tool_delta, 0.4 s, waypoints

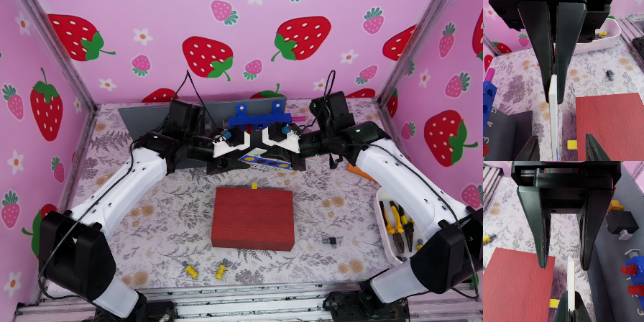R 66 601 414, -86 50 12, 0 -23 97, 4. L 14 616 412, 88 46 10, -1 23 -97, 39. Camera 874, 1 84 55, 100 -1 0

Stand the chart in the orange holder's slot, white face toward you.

R500500500500500500496 L493493515502498499501
